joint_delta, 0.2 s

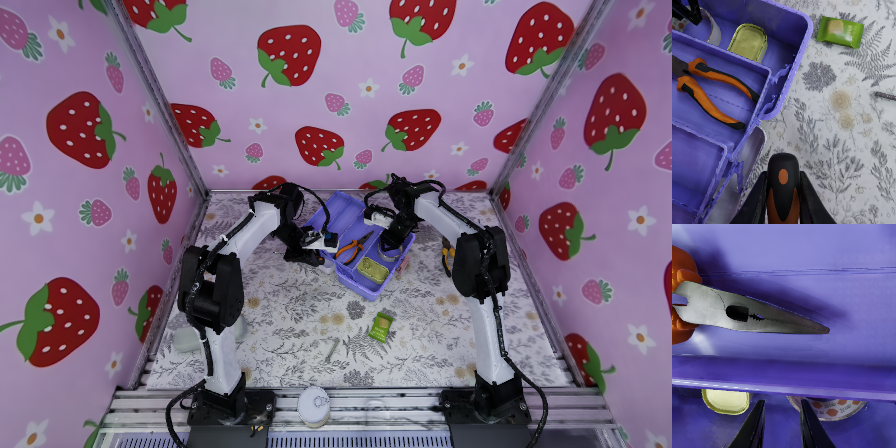R joints 20 132 115 -66 -14 -35, 436 -109 80, 3 26 -96, 82 -56 -13, 26. L joints -17 111 94 -68 29 84, 345 110 144, -7 -49 -87, -98 21 -4, 23. Camera -124 53 877, 63 0 -78, -1 -100 0

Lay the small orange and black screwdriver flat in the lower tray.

R477396472467490456506 L414545674520358254484
